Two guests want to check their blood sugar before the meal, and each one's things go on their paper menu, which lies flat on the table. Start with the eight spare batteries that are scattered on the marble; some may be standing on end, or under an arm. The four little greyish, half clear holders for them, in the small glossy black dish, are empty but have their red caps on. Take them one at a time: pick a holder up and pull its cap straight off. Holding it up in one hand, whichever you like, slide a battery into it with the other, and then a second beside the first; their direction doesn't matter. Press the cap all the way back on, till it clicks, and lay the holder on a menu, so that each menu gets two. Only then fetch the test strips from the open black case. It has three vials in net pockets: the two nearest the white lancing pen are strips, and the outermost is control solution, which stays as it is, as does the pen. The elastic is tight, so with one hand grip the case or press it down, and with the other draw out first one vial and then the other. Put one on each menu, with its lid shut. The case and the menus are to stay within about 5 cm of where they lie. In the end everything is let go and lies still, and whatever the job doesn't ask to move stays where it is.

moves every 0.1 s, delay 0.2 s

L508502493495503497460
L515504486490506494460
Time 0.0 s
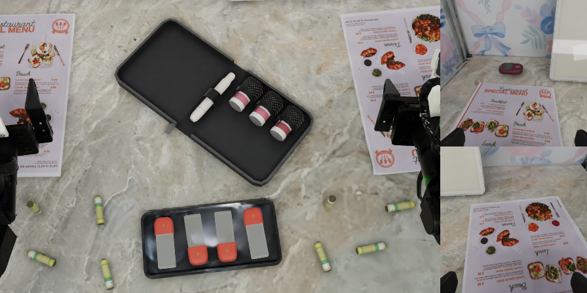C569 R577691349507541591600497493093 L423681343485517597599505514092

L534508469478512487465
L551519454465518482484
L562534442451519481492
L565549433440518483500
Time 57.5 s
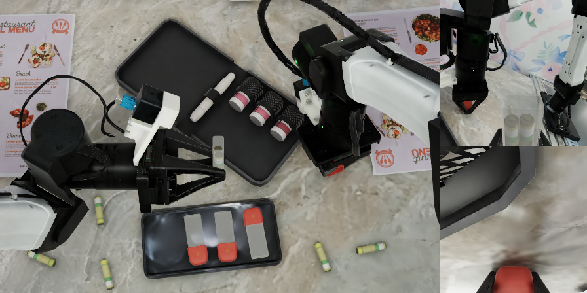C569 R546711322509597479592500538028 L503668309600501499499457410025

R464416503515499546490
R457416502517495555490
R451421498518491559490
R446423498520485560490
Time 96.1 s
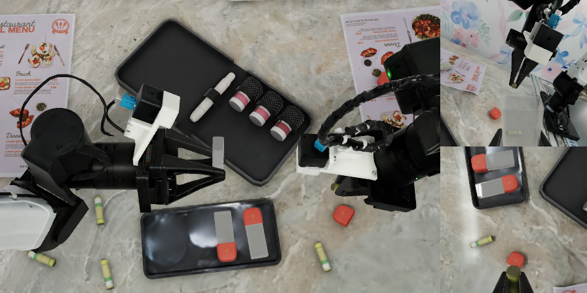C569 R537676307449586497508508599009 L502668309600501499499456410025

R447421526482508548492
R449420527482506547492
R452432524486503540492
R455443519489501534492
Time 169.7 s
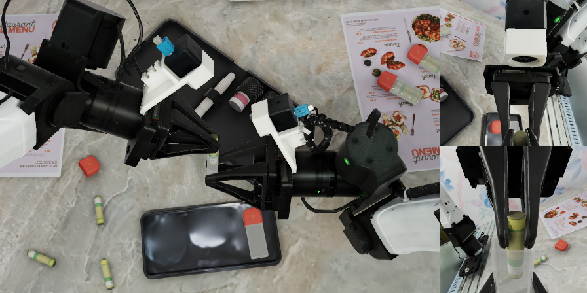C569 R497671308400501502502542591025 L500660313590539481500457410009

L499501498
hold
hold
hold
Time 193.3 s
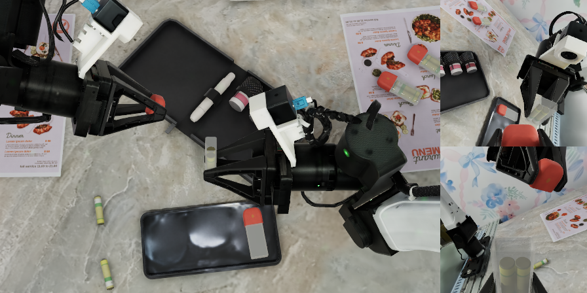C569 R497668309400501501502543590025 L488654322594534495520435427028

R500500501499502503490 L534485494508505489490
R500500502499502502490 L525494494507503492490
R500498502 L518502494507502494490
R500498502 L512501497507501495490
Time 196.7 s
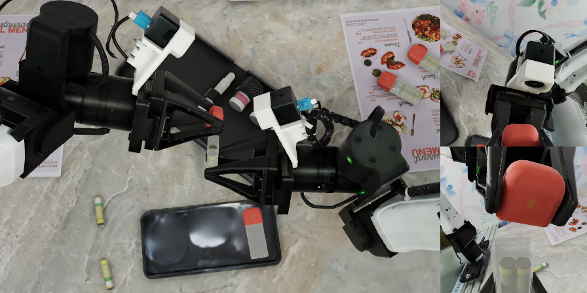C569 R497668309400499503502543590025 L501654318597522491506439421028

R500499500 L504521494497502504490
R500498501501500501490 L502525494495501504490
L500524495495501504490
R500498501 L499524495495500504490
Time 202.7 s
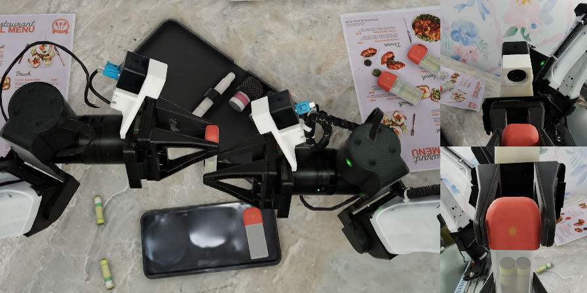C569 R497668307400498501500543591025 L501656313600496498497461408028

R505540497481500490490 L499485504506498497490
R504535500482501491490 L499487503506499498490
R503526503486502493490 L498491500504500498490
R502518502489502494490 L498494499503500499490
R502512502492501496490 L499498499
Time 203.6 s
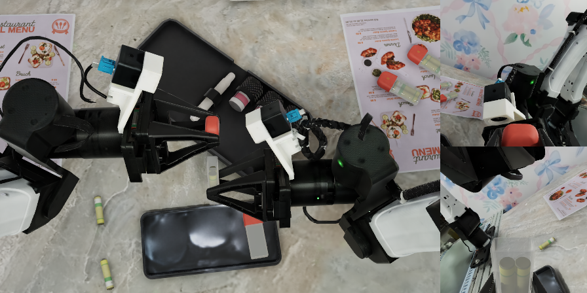C569 R498678305400507498503557582025 L501652314600494500497466406028

R500498502
R500498501
R500498501
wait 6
R499497501502501500490 L500501501498501502490
R499496502502501501490 L501501501496501504490
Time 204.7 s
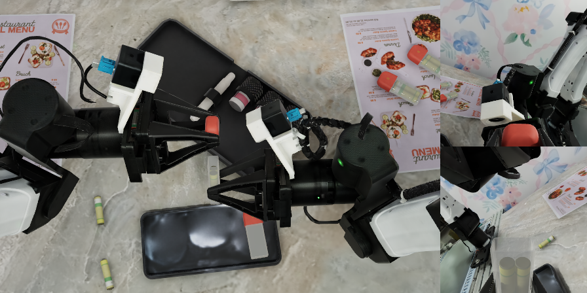C569 R498678306400507499503557582025 L501652314600494500498466406028

R499491503505501502490 L502501504492502508490
R498486504507501503490 L504499505490504511490
R498482506509502504490 L504501506486505515490
R498478507510502505490 L504507504483506518490
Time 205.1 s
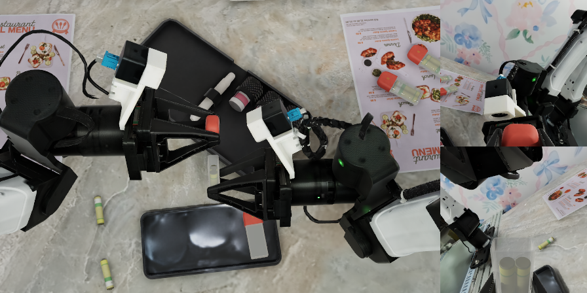C569 R498677306400506499503556583025 L501651315600499499499461408028

R498476506511502506490 L503513501480506519490
R498475506512502506490 L503516499479506520490
R499477505510502505490 L501519496481506517490
R499480504509502504490 L500521495484505514490
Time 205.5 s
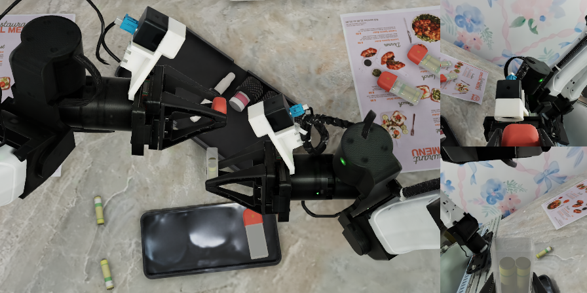C569 R497673308400502501502550586025 L503649319599514495502450413028

R500484503507501503490 L500525492487504510490
R500486502506501503490 L500521493491503506490
R500487501505501502490 L501513495495503503490
R500489500504501502490 L502508497497502501490
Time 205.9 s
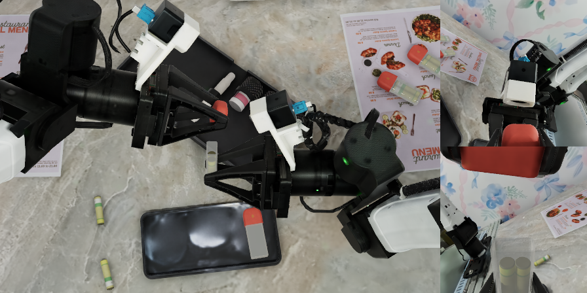C569 R497671309400500502502547588025 L502653318597523490506441420028

R500490500504501502490 L502507498497502501490
R500490500504501501490 L503506498497502500490
R500491500503500501490 L503506499498502500490
R499494500 L503504499
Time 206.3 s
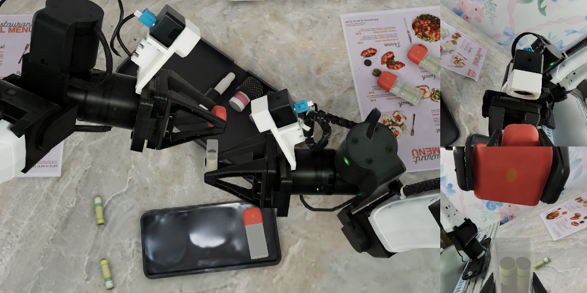C569 R497670309400499502502545589025 L502654318596524490507440420028

L502502498
R499503500 L501499498
R500503500 L500498499
R500503500
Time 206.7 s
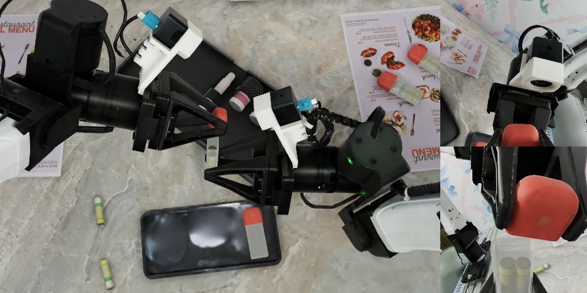C569 R497668309400498503501543590025 L502655318596524489506438422028

R500502500
hold
hold
hold
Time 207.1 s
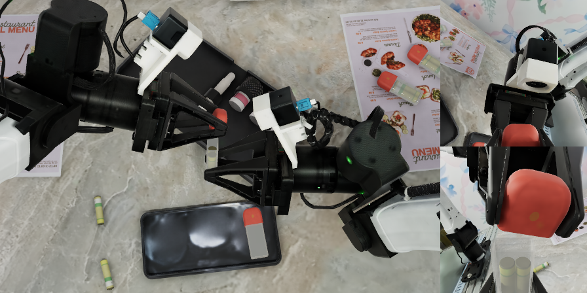C569 R497668309400498503502544590025 L503655317596524488505438422028

hold
L501501500
L501504499500499499490
L501508497
L501514495
R500500500501501500490 L500516493497499500490
R500499501 L499516493496499501490
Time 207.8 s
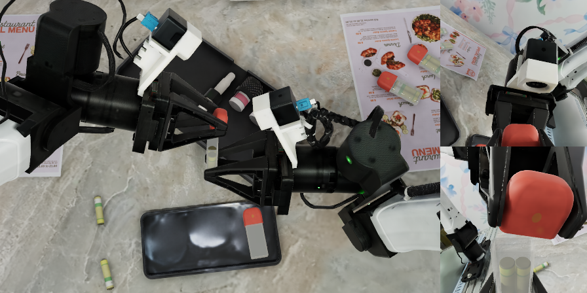C569 R497668309400498503502544590025 L502656317597523488505439421028

L499512494496499501490
L499508495497499501490
R501499503 L498506494497499501490
R501499504500502501490 L497504492496500501490
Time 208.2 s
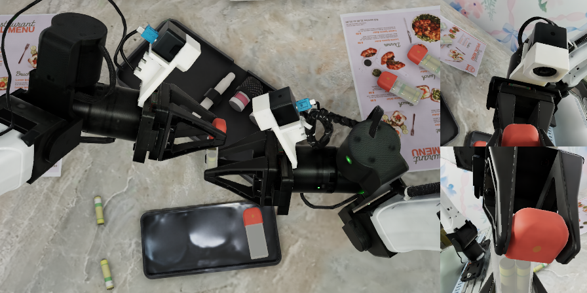C569 R497668309400499503502544590025 L502659316597522489505439421028

R502500506500503501490 L496503490496501501490
R503501508499505500490 L495501487495502501490
R504502510499506500490 L494500485495502501490
R505503512498507500490 L493499482494503500490
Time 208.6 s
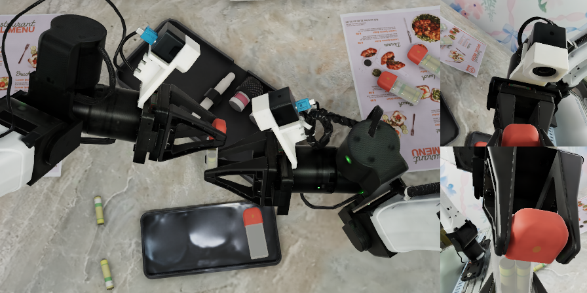C569 R497669309400499502502544590025 L502659316597522489505439421028

R505503512498507500490 L494499482494503500490
R504503513498507500490 L495500484494503500490
R504503511498506500490 L496500486497502497490
R504503511498506500490 L496500485500502494490
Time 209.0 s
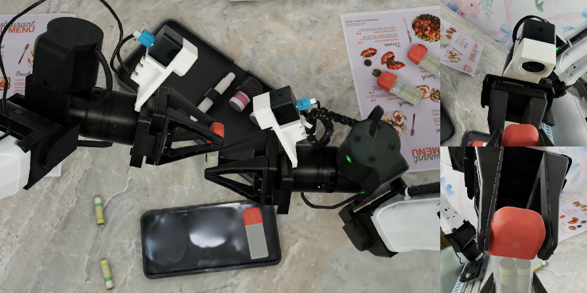C569 R497669309400499503503544590025 L502658314597521488503439421028

R503502511499506500490 L496500486502500491490
R504502511499506500490 L496499487503500489490
R504501512499507500490 L496498488505499488490
R504500512500507501490 L496497489505499488490
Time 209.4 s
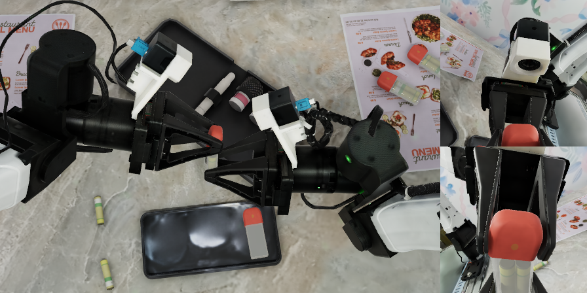C569 R497669309400500502502544590025 L501659314599515491501445417028

R504500512500507501490 L497497491506499488490
R505500513500507501490 L498498492507499487490
R503498510500505501490 L499501493504499490490
R502496506501504502490 L500503495501499494490
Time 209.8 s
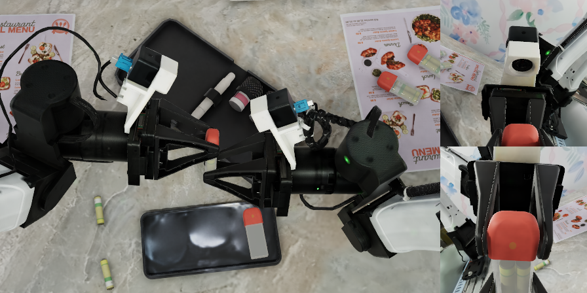C569 R497669308400500502501544590025 L501659313600504496498453412028

R502493504502502502490 L501504496498499497490
R501493502503501502490 L501507497496499500490
R501494502502501502490 L501508496495499501490
R501494502502501502490 L501508496495499501490
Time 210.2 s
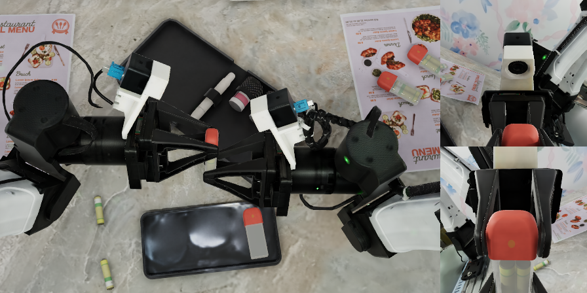C569 R497669309400499502502544590025 L501659313600498497497457410028

R501494502 L501508496495499501490
R501494502 L501508496495500502490
R501494502 L501509496494500502490
R501495502 L501509496494500502490
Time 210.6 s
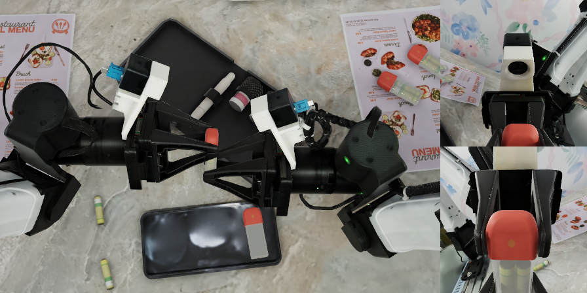C569 R497669309400499502501544590025 L501659313600498498497457410028

R501495502 L501509496495500502490
R500495501 L501509496495500502490
R500495501 L501509496495501502490
R500495501 L500508496496501502490
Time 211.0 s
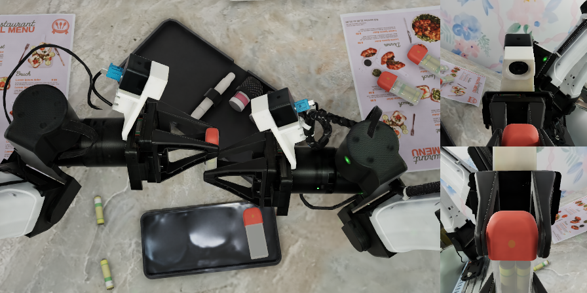C569 R497669309400499502502544590025 L501659313600497499498456410028

R500495501503501501490 L500508496496502502490
R500495501503501501490 L500508496496502502490
R500492502504501501490 L500512494495503503490
R500489502505501502490 L500516491494503503490
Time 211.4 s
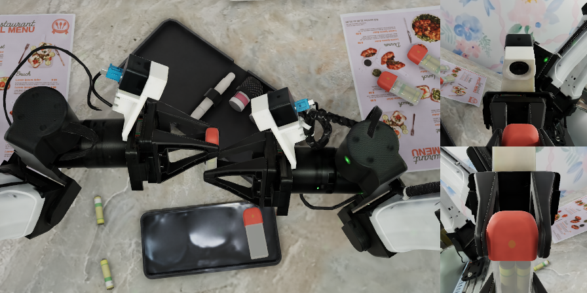C569 R497669309400499502502544590025 L501659313600497500499456410028

R501484503507501502490 L499522487491504503490
R501479504509501502490 L499528484489505504490
R502469507513503504490 L499536479484509507490
R503456512518505507490 L499542473481512509490
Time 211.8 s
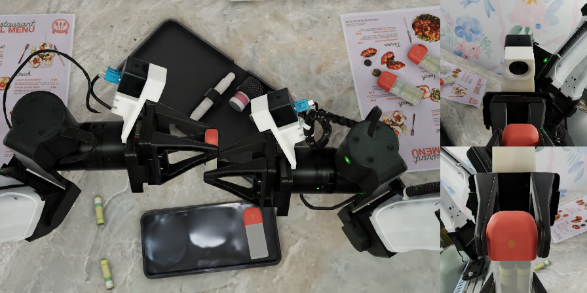C569 R497670308400500501501545589025 L500660313600496501499456410028

R504443516524508511490 L498549467476514512490
R505432520529510514490 L497557461472517515490
R505431520530510515490 L497558460472517515490
R505430520531510515490 L497556460472518515490
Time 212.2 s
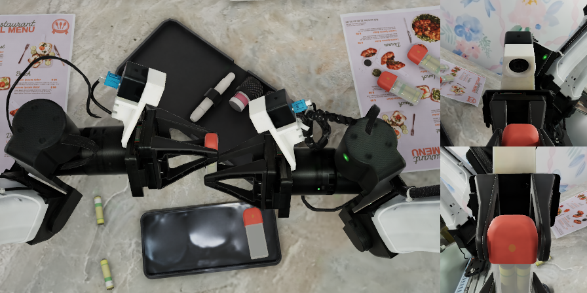C569 R497670308400502501501546589025 L500661312600495501499454411028

R504435518528509514490 L497551464475516514490
R504441517526508513490 L497546468477515512490
R502455512520505509490 L498534477484511509490
R500470507513502505490 L499521486490507506490
R500485500506499502490 L499506494497503502490
R500500493500496498490 L499491502504500498490
R500508489496494496490 L498482507508497495490
R500517484491493494490 L497473511512495493490
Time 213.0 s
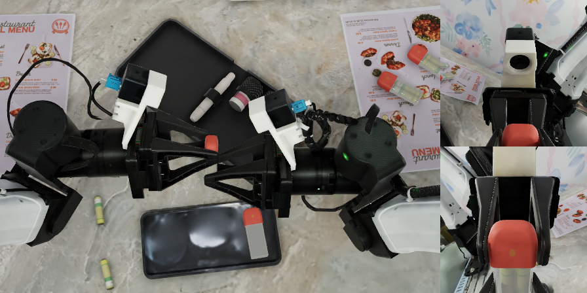C569 R497670308400502500501546589025 L500661312600496501499453412028

R500515487493494495490 L498476510511495494490
R500512490494495496490 L498479509509496495490
R500503497498498498490 L499488505506499497490
R499494504502501500490 L500495501502501499490
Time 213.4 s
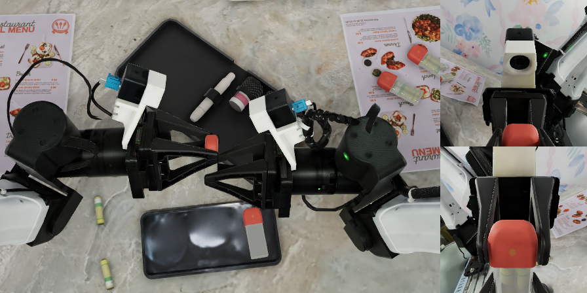C569 R497670308400502501502546589025 L501661312600495502499454411028

R499495503 L500495502
R499495503 L499495502503500499490
R499495503 L500495502503500499490
R499495502 L500495502503501499490
R499496502 L499495501
R499496502 L500495501
R499496502 L500496501
R499497501 L500497501
L499499500
L499500499
hold
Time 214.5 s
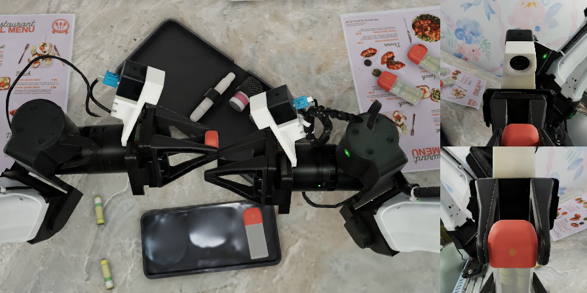C569 R497668309400502501502544590025 L501659313600494502499456410028

R500502499
R500502499 L500501498
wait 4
R499504495498497499522 L499497503501498499490
R499508491496496498522 L499493506503496498490
R500512486494493497519 L498489510504494497490
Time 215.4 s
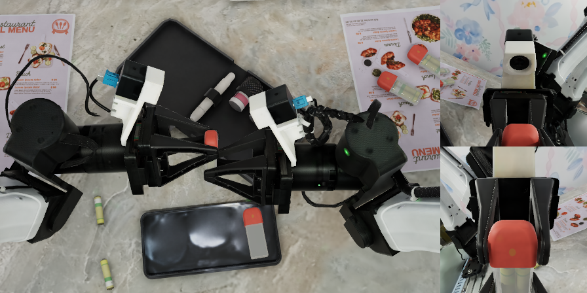C569 R497668309400502501502544590027 L500659313600494501498456410028

R503519479491491496500 L497484518506490495490
R516520480491491496500 L493484520506488495490
R528519481491492496500 L489484519506488496490
R542519482488495495500 L470487530508479500490
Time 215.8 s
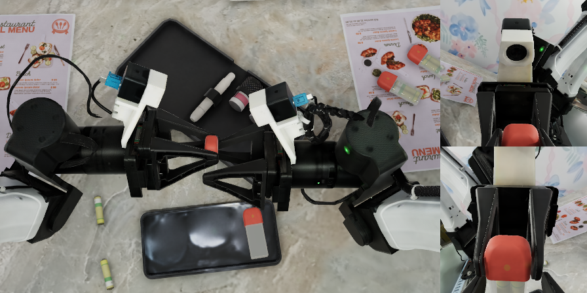C569 R497667309400501500500543590046 L500660311600495498496455411028

R548518481485496494500 L452491539509470505490
R538525476474499489500 L435498552511460516490
R525535473462503485500 L429508561511454526490
R511547470450508478500 L426527563505456539490
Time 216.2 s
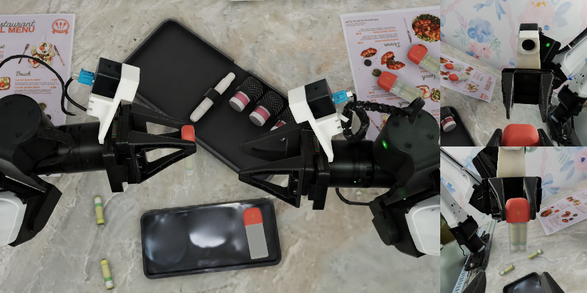C569 R512666311400504506508546588046 L488659318599500516514460410028

R505558471442514471500 L424544562499460549490
R503565473440518463493 L421554558493468557490
R504565473442520457493 L417562550489475562490
R509567472447521450495 L414567543484486565490
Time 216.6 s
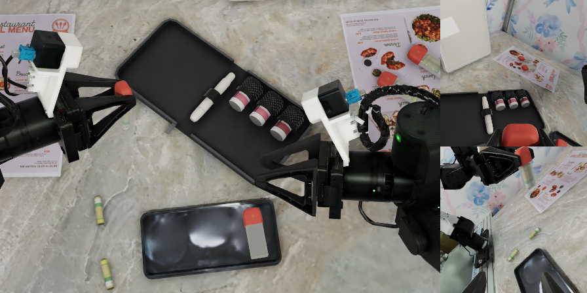C569 R513670307405527514529569566043 L468664335581532550558476422028

R515569469452522445500 L412570537480494567490
R520569468459521440500 L411566532476505565490
R525569467465519436500 L411561527473513562490
R530564467474516435500 L419557520473516553490
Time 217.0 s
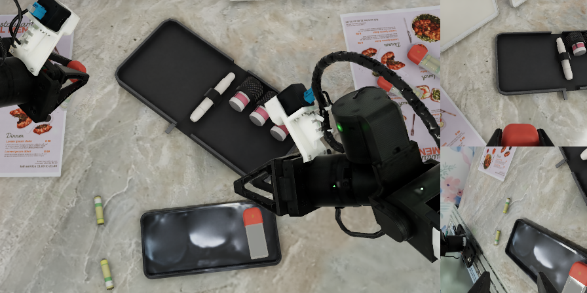C569 R509679305429569514569564534039 L447683350546578542569498428028

R533557468481513436500 L428554511475516545490
R536545471486510447500 L446545499482512533490
R536535474489508458500 L460536496489507524490
R536524478491507471500 L471521497496503517490
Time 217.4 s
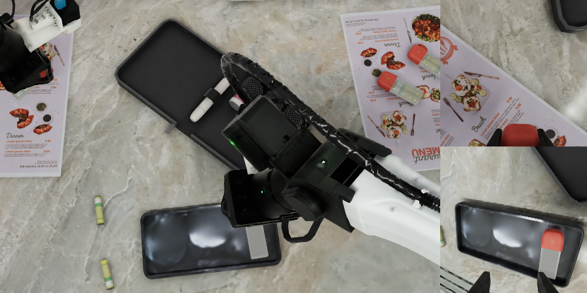C569 R508692301476597509596522519039 L431703358517598513556501417028

R530518479491504480500 L476511503501500513490
R524516480491503486500 L479505505502499510514
R519515480490501489500 L481503505502498509514
R516515480490501490500 L482501507503498509513
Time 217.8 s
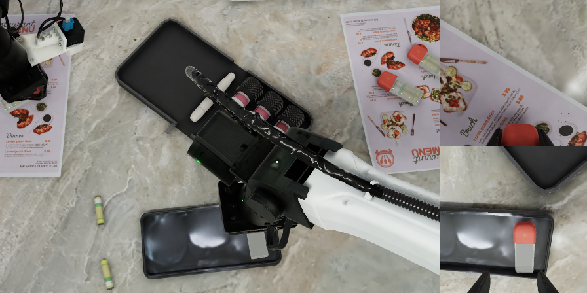C569 R513694300493599511599506514039 L428708355511599507551500414028

R515515480490501491500 L482501507503497509500
R513513482491500492500 L482502506503497509500
R510509486493500495500 L482502506502497509500
R507506489495500497500 L484501505502497508500
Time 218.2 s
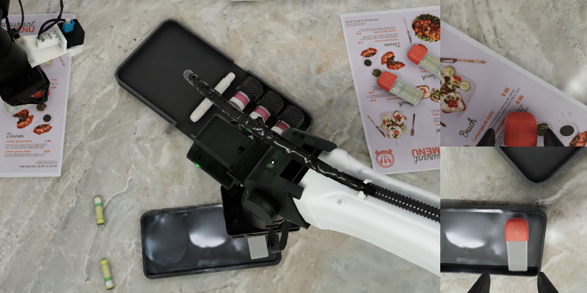C569 R515696298498600507599501513039 L428708356510599507551501414041

R505504492496500498500 L487501504501498506500
R503504494 L491493503501499504500
R502503497 L496486501
R500502499 L502470497499500499500
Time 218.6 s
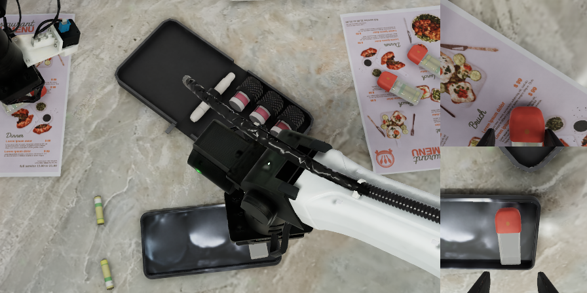C569 R517697296501600503599499513039 L424709356504600508552505415041

L508455493497501497500
L511453489496501495500
L515456485495501494500
L514468484495501494500
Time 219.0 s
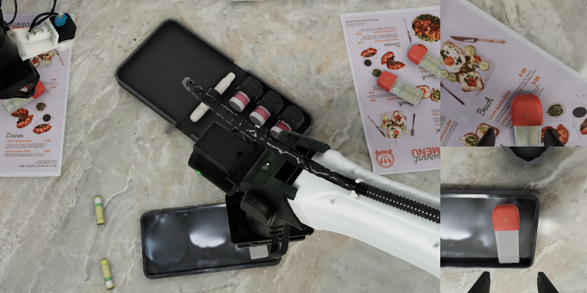C569 R517698295501600502599498513039 L424702357503600507552504415041

L512476487497501495500
L509481491499501496500
L509483494500501497500
L509483496501501497500
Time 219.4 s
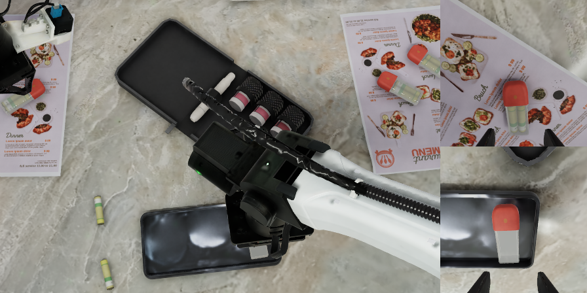C569 R517698295501600502599498513039 L425699354506600501552498415041

L508482497502500497500
L507483499503500497500
L506487501502500498500
L505495501
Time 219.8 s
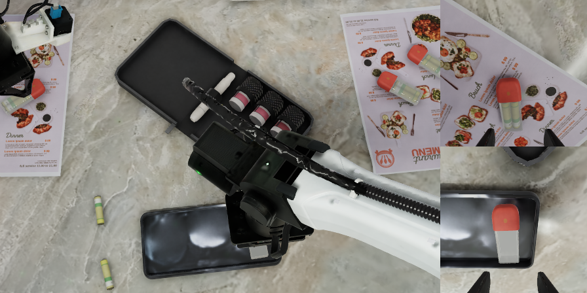C569 R517698295501600502599498513039 L425696353507600502552498415041

L503501500
L501505498
L499505499
L499505499
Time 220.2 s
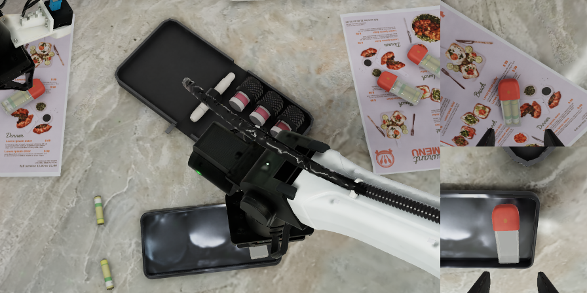C569 R517698295501600502599498513039 L427693354509600504552499414041

L499505499
L499505499
L499504499
L499504499
L499504499
L499504499
L499504499
L499504499
L499503500
L499502500
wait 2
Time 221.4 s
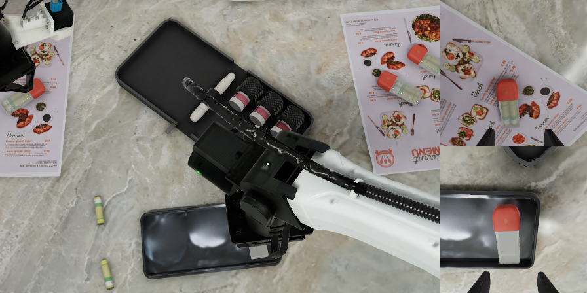C569 R517698296501600502599499513039 L427694353509600502552497414041

hold
R500501499
R499503498
R498508496500498500500
R497513493500497500500
R498519491500497500500
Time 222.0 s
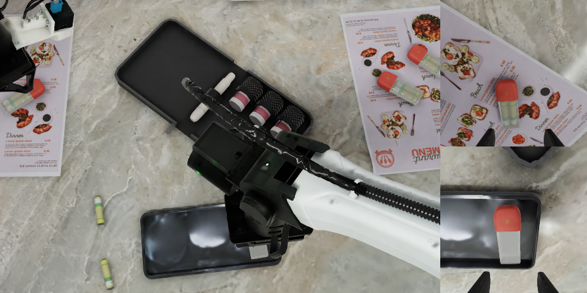C569 R516698296500600503599499514039 L427694353509600502552497414041

R499522490499497499500
R500524493
R500524497
R501525499
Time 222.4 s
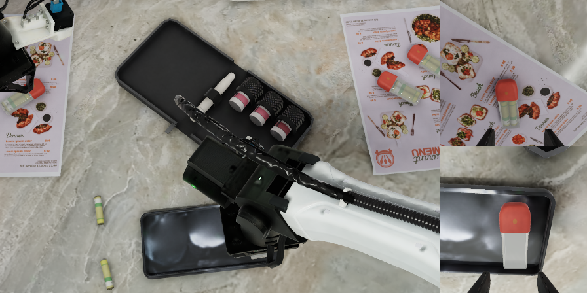C569 R515703293501600502599499517039 L427694353509600502552497414041

R501524500
R501520500
R502515500
R502509500
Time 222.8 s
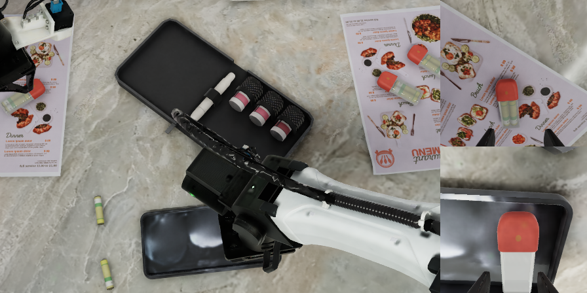C569 R515710293501600502599499517039 L427694353509600502552498414041

R503506499
R505505498
R506505498
R506505497
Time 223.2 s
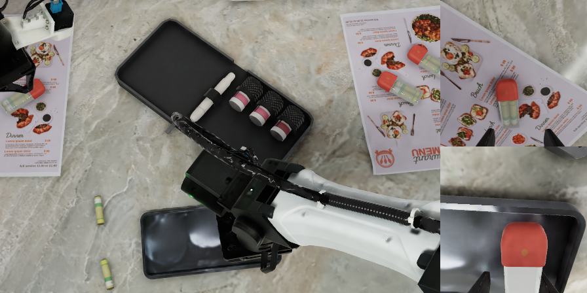C569 R514711294499600503599500517039 L427694353509600502552498414041

R506504497
R506504497
R504502498
R502501499
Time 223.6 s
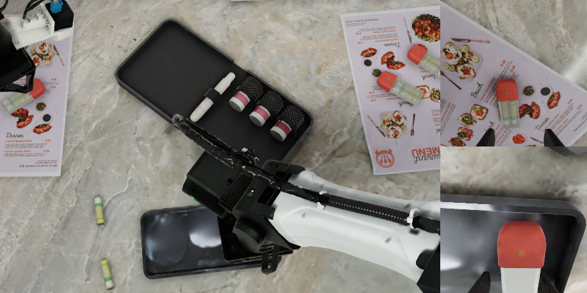C569 R515712293500600503599499517039 L427694353509600502552498414041

hold
hold
R500500500500499500462
R500500500500499500462
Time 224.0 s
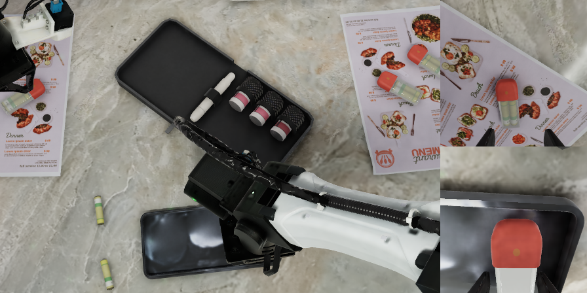C569 R516712293501600502599499517039 L427694353509600502552498414041

R500500500500499500476
R500500500500500500476
R500500500500500500476
R500493500
